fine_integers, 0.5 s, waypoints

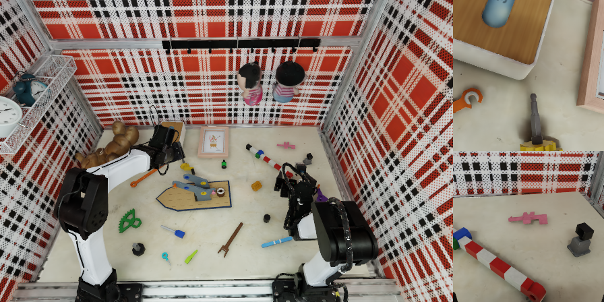R 379 -322 116, 97 -13 -22, -13 -99 2, 94. L 492 152 116, 65 -4 -76, 22 -95 24, 59. Camera -133 -64 879, 64 0 -77, -1 -100 -1
37900,-32180,11634,23736,-1342,18945,9400,49227,15173,11638,27790,4346,10262,5879

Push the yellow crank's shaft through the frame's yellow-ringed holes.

37900,-32180,11637,23735,-1343,18947,9400,47563,12534,7733,29539,5195,6305,5828
